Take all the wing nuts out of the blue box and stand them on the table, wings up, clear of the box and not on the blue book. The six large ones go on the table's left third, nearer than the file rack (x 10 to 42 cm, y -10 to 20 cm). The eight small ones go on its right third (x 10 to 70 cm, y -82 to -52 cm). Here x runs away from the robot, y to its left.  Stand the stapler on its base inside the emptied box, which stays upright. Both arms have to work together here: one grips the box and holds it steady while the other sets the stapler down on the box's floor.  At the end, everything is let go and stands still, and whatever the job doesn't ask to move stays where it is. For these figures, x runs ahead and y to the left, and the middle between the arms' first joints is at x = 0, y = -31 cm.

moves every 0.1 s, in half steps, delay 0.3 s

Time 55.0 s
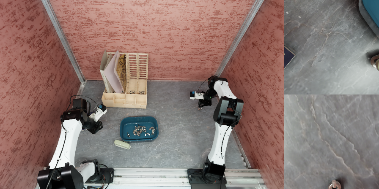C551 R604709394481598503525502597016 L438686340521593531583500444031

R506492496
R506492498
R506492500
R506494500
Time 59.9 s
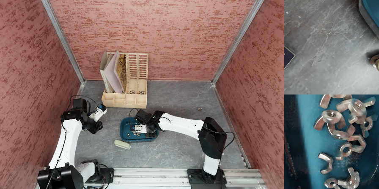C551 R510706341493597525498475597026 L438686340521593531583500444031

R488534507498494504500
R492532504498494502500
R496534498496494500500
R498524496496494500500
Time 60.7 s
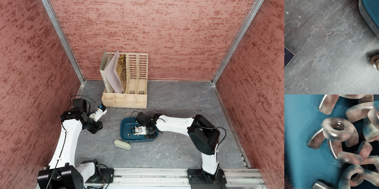C551 R509719344492597524493475597020 L438686340521593531583500444031

R496500496
R496500496498496502495
R498500496498498500495
R500500498498498500494
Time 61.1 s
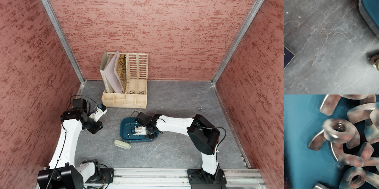C551 R509719344492597524492475596020 L438686340521593531583500444031

R500500498498500500494
R500500500500500500495
R502500500500500500495
R502500500500500500495
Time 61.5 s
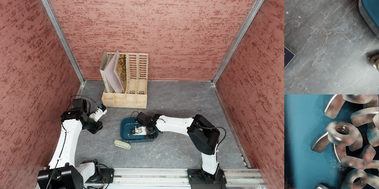C551 R508719344491597523490476597013 L438686340521593531583500444031

R502500500500500500495
R500500500500500500495
R502500500500500500495
R502500500500500500507
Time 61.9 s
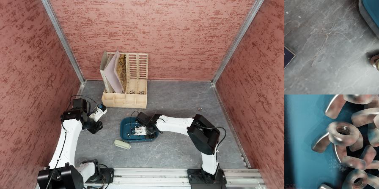C551 R508719344491597523490476597006 L438686340521593531583500444031

hold
hold
hold
hold
hold
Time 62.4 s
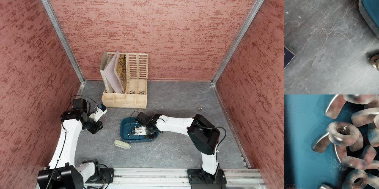C551 R508719344491597523490476597006 L438686340521593531583500444031

hold
R506486494498502496500 L498500500500498500500
R513474491496502494500 L496500502500494500500
R519452485494502492500 L504502504498482500500
R525432479493504490500 L510504507498468502500
R527386478488516493500 L537508510498452502500
R527350478486528499500 L557510511498438504500
R550360501472566506500 L585512513498430504500
R579392521457600508500 L599514516498422504500
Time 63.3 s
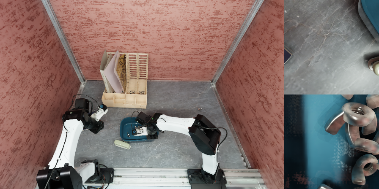C551 R512716341496598519489481598006 L441686340520593530586498448031

R602438544445620513500 L607520514496420502500
R601466550441624519500 L611518516496420502500
R591486553442622531500 L613508523500420502500
R579494559448620539500 L619502525502422500500
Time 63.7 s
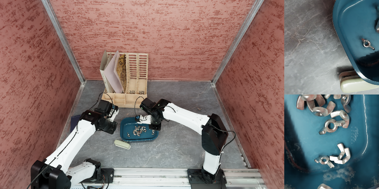C551 R519697347494599510522492597006 L459690338512596527594498465031

R576494569459620550500 L617506521500426502500
R576494579467618556500 L615510515498428504500
R579498589478618563500 L609510512498436502500
R580492601490618566500 L605510514498444502500
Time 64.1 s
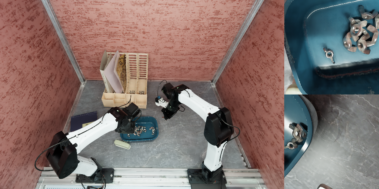C551 R539695360480598493576520561006 L481694338502598521600499492031

R586484613506618568500 L573522518502460502500
R591470623522618569500 L547534523502474502500
R603456632540618566500 L507540516502484506500
R612448641555618561500 L493534516504490508500
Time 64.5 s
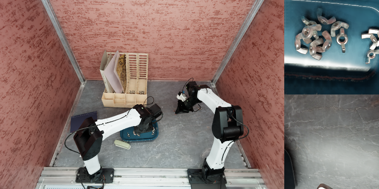C551 R559700372453588502588547499006 L503697340499598518599498517031

R615454633563612554500 L491520514504494506500
R617456625571608548500 L487514511504496506500
R589494597560582534500 L487512509504496508500
R570528574549564521500 L486512507504496508500
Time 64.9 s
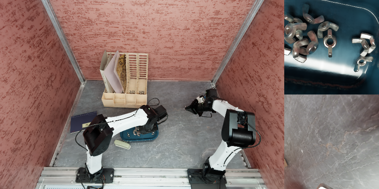C551 R576704382445575538561567457006 L507702340497599516597499523031

R543548551529538510500 L486512507504496508500
R520548533516518503500 L486512507504496508500
R510516533516508499500 L488510507502496508500
R507512524510504499500 L490508505502498506500
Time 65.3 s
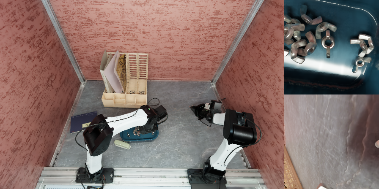C551 R590715389461557572524582449006 L508702341498599517597498523031

R505510516506504498500 L494502504
R503510510 L496498504
R504510506 L498498502
R502510506
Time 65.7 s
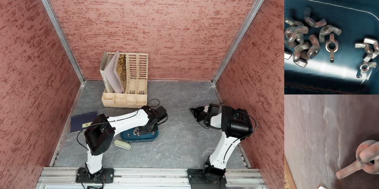C551 R591720392463553577521585452006 L507704341495598517597501524031

R502510506
R502510504
R502510502
R502508500
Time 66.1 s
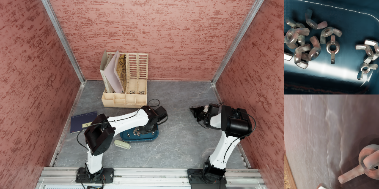C551 R591720392463551577521586453006 L506704342494598518597501524031

R502508500
R502508500
R502508500
R500508498
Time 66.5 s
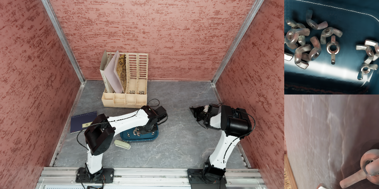C551 R592720393463551578521586454006 L506704342494598518597501525031

R500508496
R500508496
R498508496
R498504494496500500514 L508514508502498496489
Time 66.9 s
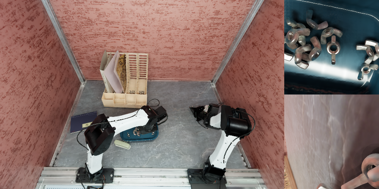C551 R592720393464551578521586454006 L506704342494598518597501525031

R498498494496498500508 L513532517504496492489
R499494482 L511552519504496494494
R504502466494496502500 L509566521
R507490450492496502500 L507564516500498498500
R510482434490496503500 L505558514
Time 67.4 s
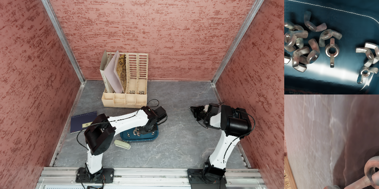C551 R592720394464551578521586453015 L506706342495598519597500525020

R509454440492496504500 L507546512500500500500
R505426456498496504500 L507542510
R503408484510494501500 L506542508
R504394506522492495500 L500544506
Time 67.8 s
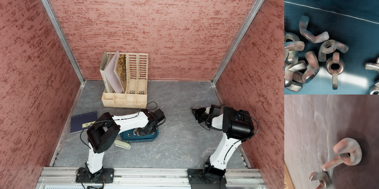C551 R594721387465556575520583448013 L505714344495598519596500527020

R503414516526492496500 L498538504498502502500
R501430520524490495500 L498534500
R501436524526490496500 L502524500
R500434526528490496500 L502518498
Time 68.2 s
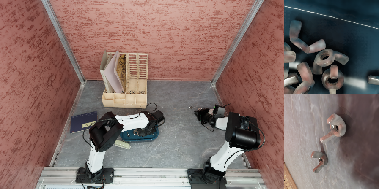C551 R595716382466560572517579442013 L505719345495598519596499528020

R502430530530492496500 L504514500
R502430530530492496500 L502514498498504504500
R502434530528492496500 L500514498496504504500
R500446526524492495500 L500514498496504504500
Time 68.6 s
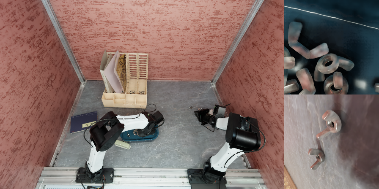C551 R595715381466562571517578440013 L505721345495598519596499529020

R499468516516494497500 L502512500
R498488506508498498500 L502510500
L502510500
L500510498
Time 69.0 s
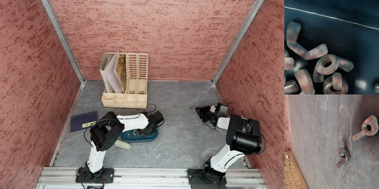C551 R595708384465554576520584450013 L505721345495598519596500528020

R500506496 L500510498
R498508494 L500510498
R498508494 L500510498
R498508494 L500510498
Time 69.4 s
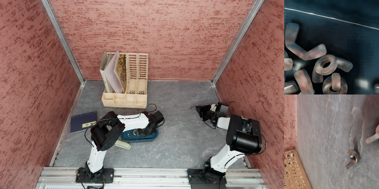C551 R595706385464552578522586453013 L505722345494598518596501527020

R498506496 L500510498
R500504498 L500510498
L500510498
L500510498
L500504498
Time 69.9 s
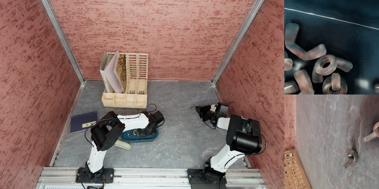C551 R595706385464552578521585453013 L505722345494598518596501527020

L500498498
L500498498498500500495
L500498498500500500495
L500498498500500500494
L500498498500498500494
L500498498500498500495
L500498498500498500495
L500498498500498500495
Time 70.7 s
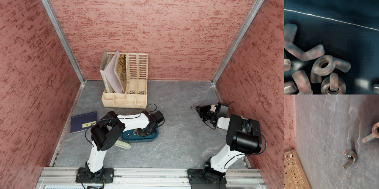C551 R596707385465552578521585452013 L505721345494598518596501527014

L500498498500500500495
L502498498500500500495
hold
hold
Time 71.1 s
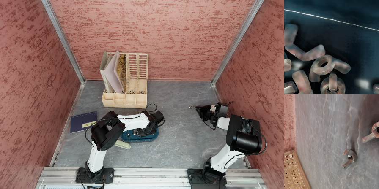C551 R596707385465552578521585452013 L505721345494598518596501527005

L500498498500500500507
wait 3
R473512474488480497540 L494484496498498502500
R447524449476460497540 L486470491496498506500
R410510429471428488526 L483448485494500508500
R380490419471404484507 L485428485494500506500
R363470418475386477500 L489386489498504502500
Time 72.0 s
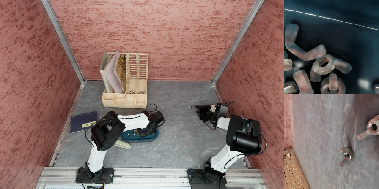C551 R594708383463555575522583449043 L505721345493598518596502527005

R359468412478378473500 L488350491500508496500
R363474410482376469500 L451352523507510490500
R369488408482376465500 L407372551509514486500
R377502409484378461500 L356424570506512492500
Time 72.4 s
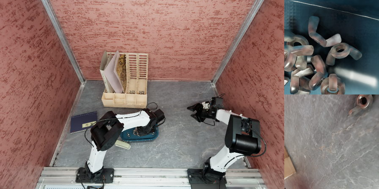C551 R578704376444568547553573457059 L503714344488598513596508527005

R383504413490378457500 L333464574504512496500
R386502421500378458500 L336494569504516498500
R390502428506378460500 L348500571508518496500
R392504430512378463500 L357506582514518493500
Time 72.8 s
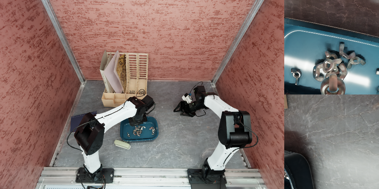C551 R555698369440580509580560501059 L488697353493598517596502528005

R394504434516378465500 L359510588518518493500
R391506438522376469500 L369530587520514493500
R389508441526376473500 L377548585520510495500
R387512441529374480500 L422572560514508497500
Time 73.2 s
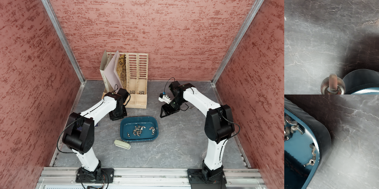C551 R531695362459590486571541557059 L458702363492599513595504530005

R387514443531372486500 L458584540510508499500
R383518447531374492500 L489566515506508498500
R379522451532378498500 L502544508506508498500
R392536458526400502500 L505516514508506498500
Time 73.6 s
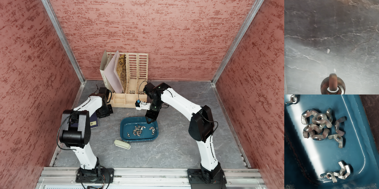C551 R507692354477596485523520595059 L438712371493599515594502533005

R406548463520420503500 L505502516510506499500
R451562473506454496500 L505496516510504499500
R481568483498478494500 L503494514508504498500
R500556492494492492500 L503494510506504498500
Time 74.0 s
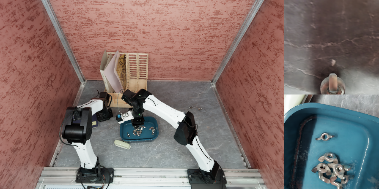C551 R484692346480598493465500594059 L437720370493599513595503532005

R506542494494496492500 L503494510506504498500
R502524498496496496500 L504494508506504498500
R502524498494498496500 L504494506504504498500
R504524494494498494500 L502494504
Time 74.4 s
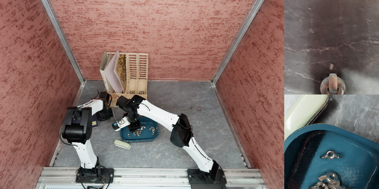C551 R480698343482598492453498588059 L437720371493599515595502531005

R504524494494498494500 L502494504
R504524494494498494500 L500494504
R504520494494498494500 L500494502
R504512494 L500494502
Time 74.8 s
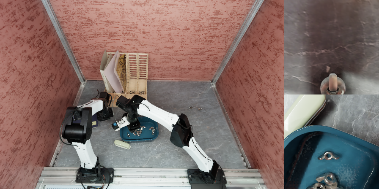C551 R480699343481598493453497588059 L438721372494599516596501529005

R502500496 L500494502
R500492498 L500494502
R498492498 L500494502
R500496498 L500494502
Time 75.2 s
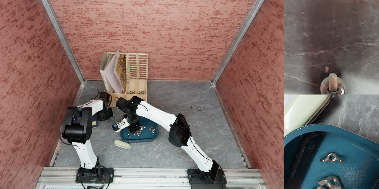C551 R480702343485598491452501588059 L438721372494599516596501529005

L500494502
L500496502
hold
hold
